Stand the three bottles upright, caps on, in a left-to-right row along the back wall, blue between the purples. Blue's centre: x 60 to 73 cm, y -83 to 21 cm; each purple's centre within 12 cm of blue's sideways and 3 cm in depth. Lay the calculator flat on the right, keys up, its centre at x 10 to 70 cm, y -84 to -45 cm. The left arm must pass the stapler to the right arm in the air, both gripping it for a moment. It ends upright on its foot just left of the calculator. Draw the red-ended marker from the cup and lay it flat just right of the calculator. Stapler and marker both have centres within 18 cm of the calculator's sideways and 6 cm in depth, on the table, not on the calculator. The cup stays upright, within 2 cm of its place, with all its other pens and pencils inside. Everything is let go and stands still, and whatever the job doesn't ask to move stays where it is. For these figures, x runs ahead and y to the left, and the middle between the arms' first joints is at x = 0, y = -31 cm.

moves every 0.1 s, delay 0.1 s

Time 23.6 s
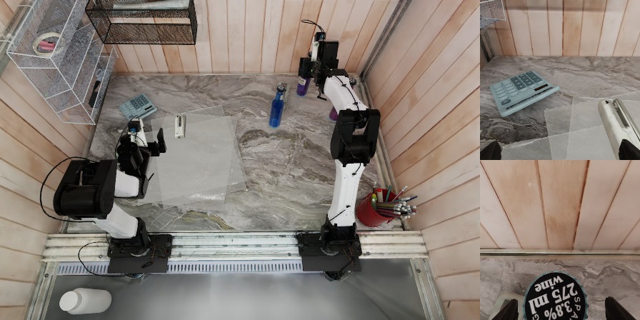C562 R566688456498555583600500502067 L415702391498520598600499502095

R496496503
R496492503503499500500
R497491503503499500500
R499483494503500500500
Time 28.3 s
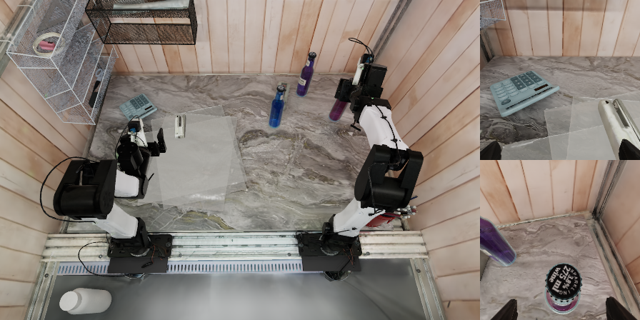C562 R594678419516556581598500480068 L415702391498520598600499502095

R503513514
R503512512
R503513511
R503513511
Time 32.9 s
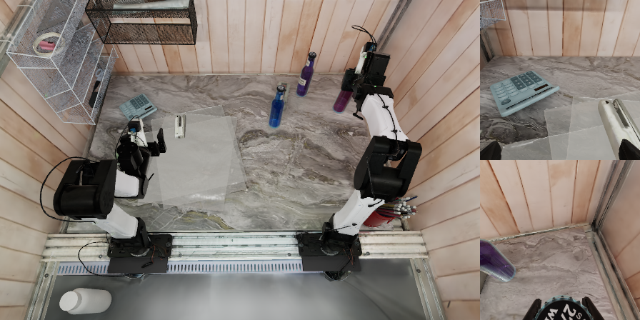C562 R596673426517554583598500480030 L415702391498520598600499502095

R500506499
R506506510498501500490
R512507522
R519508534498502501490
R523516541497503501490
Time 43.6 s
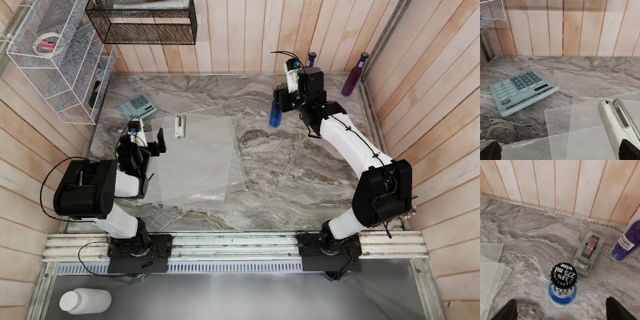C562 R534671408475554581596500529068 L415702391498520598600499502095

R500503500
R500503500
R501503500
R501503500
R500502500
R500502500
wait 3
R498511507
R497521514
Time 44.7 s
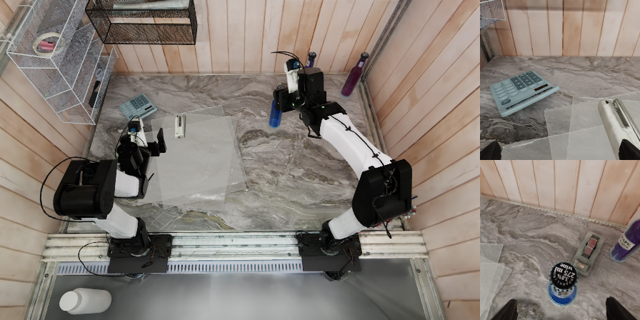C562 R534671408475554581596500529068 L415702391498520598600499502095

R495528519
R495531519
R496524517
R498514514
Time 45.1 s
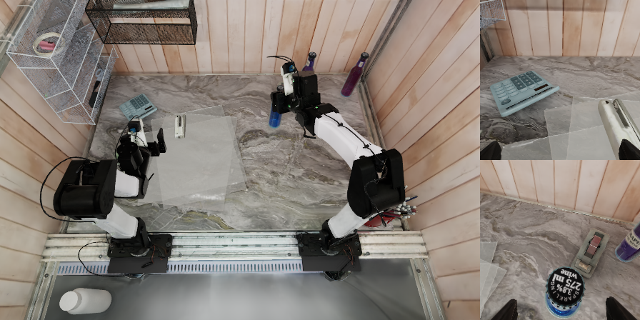C562 R533679412476556580596500529068 L415702391498520598600499502095

R498509513
R499509511
R499511510
R500512509
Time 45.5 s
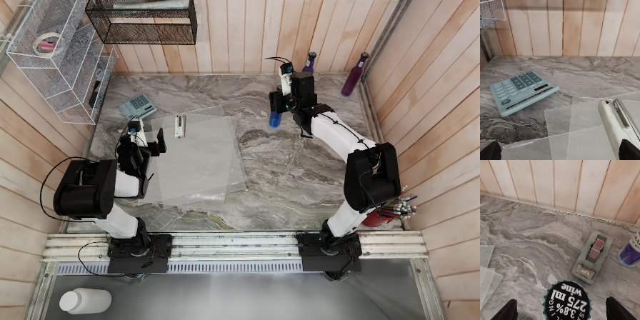C562 R532682415476554581596500529068 L415702391498520598600499502095

R499512508
R500512508
R500512507
R501510506
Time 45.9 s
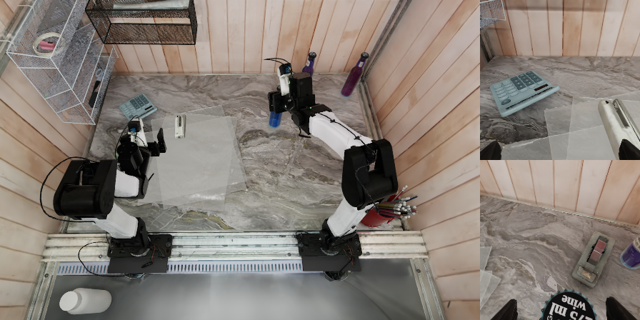C562 R531684417476554581596500529068 L415702391498520598600500502095

R500508504
R501506503
R501506502
R501507502
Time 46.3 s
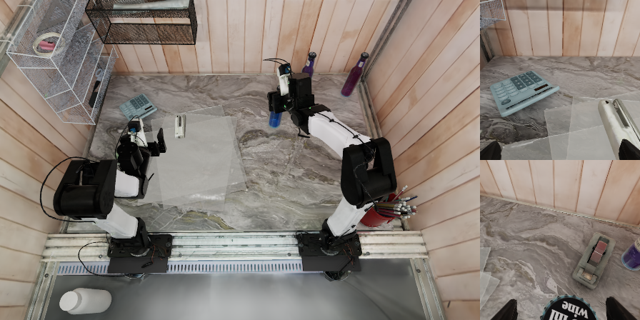C562 R531685418476553581596500529068 L415702391498520598600500502095

R501507502
R501506502
R501505501
R501502501
hold
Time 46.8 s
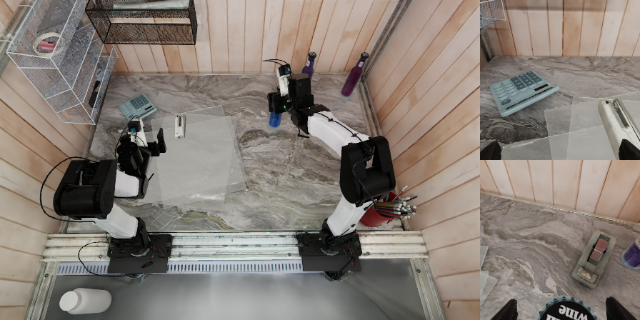C562 R532686418476554581596500529068 L415702391498520598600500502095

hold
hold
R499500500500499500460
R499499500500499500460
R500499500500499500460
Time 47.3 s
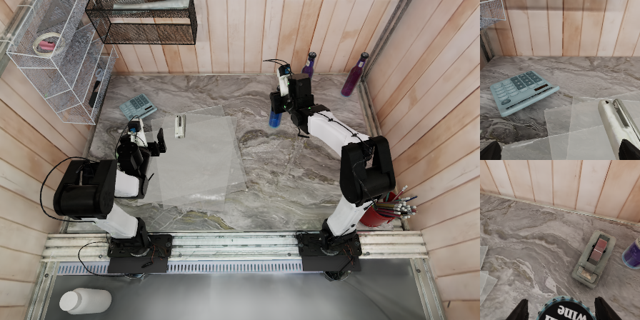C562 R532686418476554580596500529040 L415702391498520598600500502095

R500499500500499500470
R499499500500500499471
R499499499500500499471
R500486500
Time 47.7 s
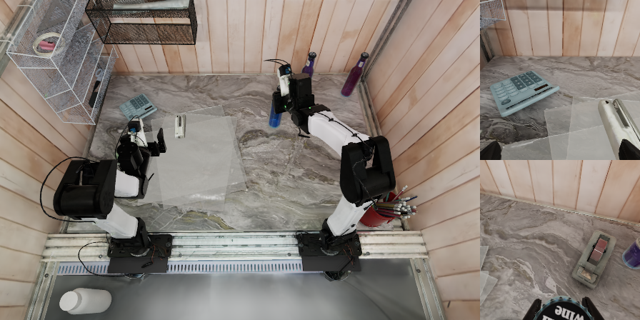C562 R532686418475554580596501529030 L415702391498520598600500502095

R501473500
R501461500
R500451501
R500451504505500501490
R499453507509500503490
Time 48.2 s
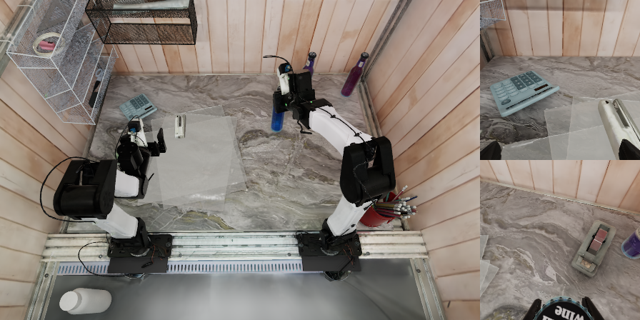C562 R533686416477563575596500529030 L415702391498520598600500502095

R498455510512501504490
R497455511513501504490
R496453512514501505490
R497452513514501505490
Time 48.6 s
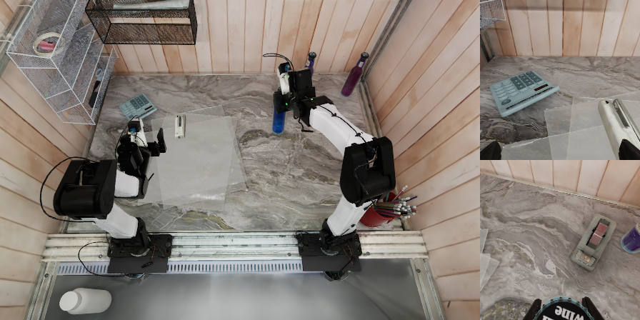C562 R533686415478565572596500529030 L415702391498520598600500502095

R497454512514501505490
R497459510512501504490
R498468506510501503490
R499477503507500503490
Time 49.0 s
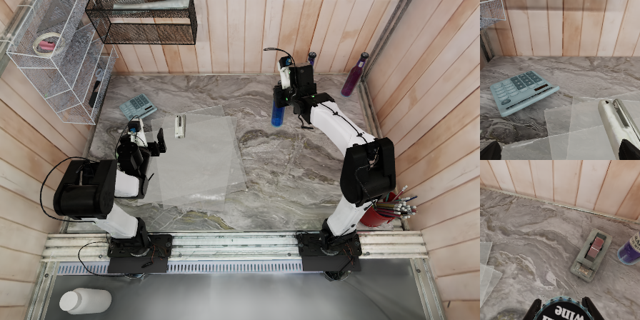C562 R532679418476560577596500529030 L415702391498520598600500502095

R500485501505500502490
R499494501
hold
R500504500
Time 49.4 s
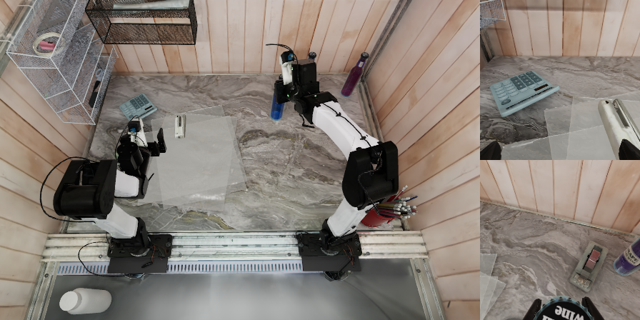C562 R532674419475554580596500529030 L415702391498520598600500502095

R500505499
R500504499
R513504499499502500490
R527504498499504500490
R539504497499505500490
R549505496498507499490
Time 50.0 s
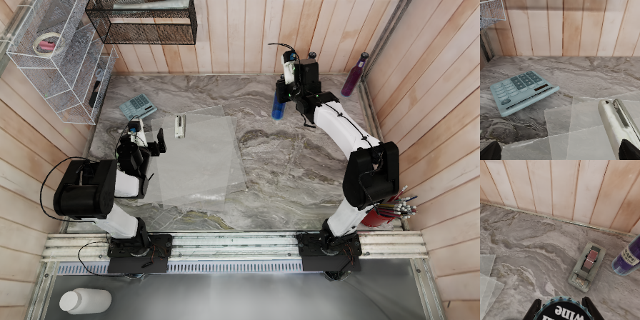C562 R535673419476554581596501528030 L415702391498520598600500502095

R547505495499506499490
R543507495498504499490
R540510494497503499490
R539510495497503499490
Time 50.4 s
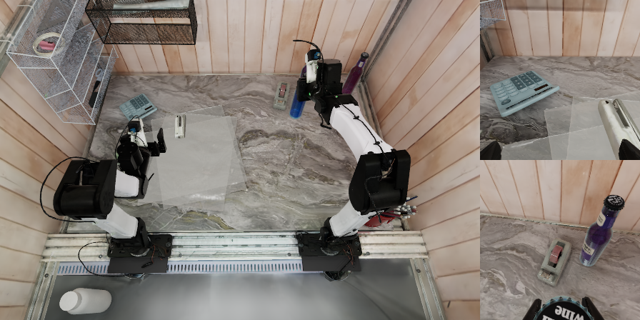C562 R553672419486553584599500516030 L415702391498520598600500502095

R538511499497503499490
R539511503497504499490
R538511508497504499490
R534511518497504499490
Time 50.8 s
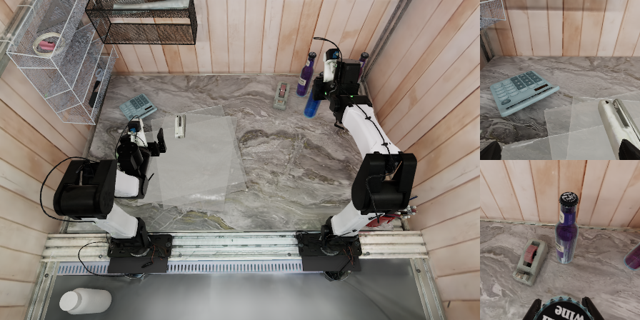C562 R569672419494553585600500507030 L415702391498520598600500502095

R529511528497504500490
R526513536497504500490
R521517539496504500490
R517519541495504501490
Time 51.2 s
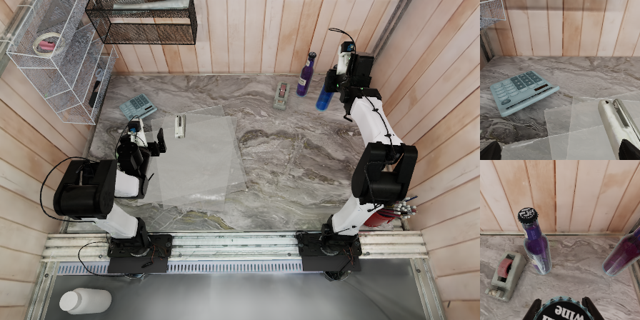C562 R578670427499551586600500501030 L415702391498520598600500502095

R516519543495505501490
R516519543494506501490
R517520541494507501490
R519522540493508501490
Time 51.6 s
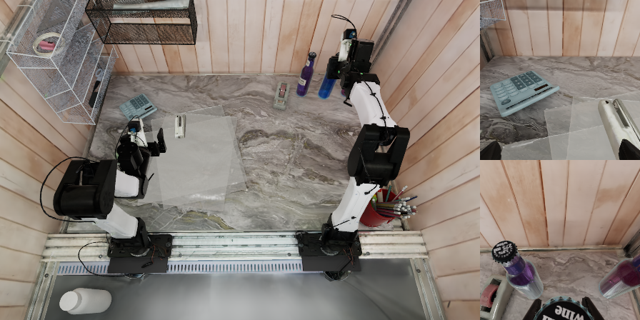C562 R582670442502550587600500498030 L415702391498520598600500502095

R519530537493508501490
R518536532492508501490
R514538521491506501490
R510544511491505501490
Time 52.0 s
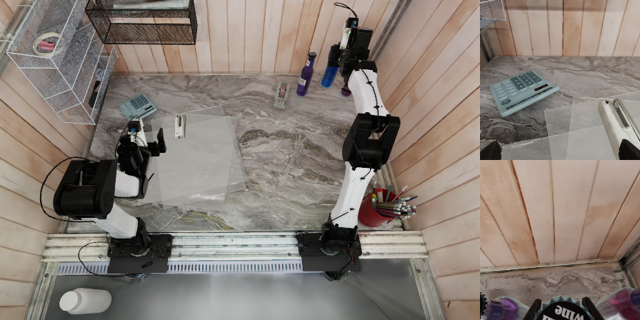C562 R587671454508549587600500492030 L415702391498520598600500502095

R507544504492503501490
R506541502493503501490
R505540502494502501490
R505541502494502501490
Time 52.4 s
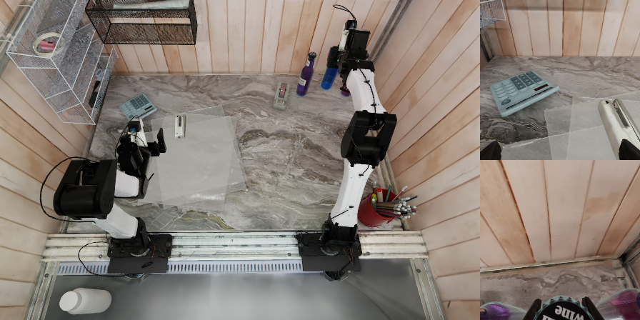C562 R588675456509551586599500490030 L415702391498520598600500502095

R504542502494502501490
R504542502495502501490
R505542502495502501490
R505541502495502500490
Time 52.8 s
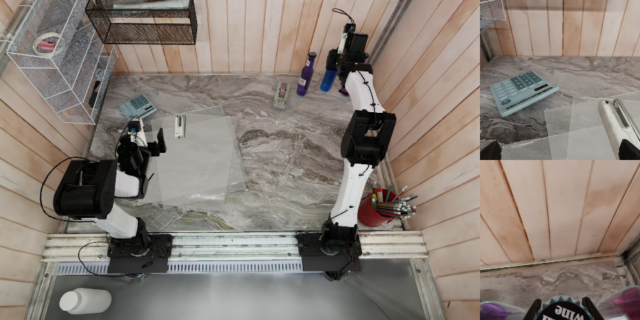C562 R588679456509552585599500489030 L415702391498520598600500502095

R504539502495502500490
R504535502495502500490
R504532501495501501490
R504531501495501501490
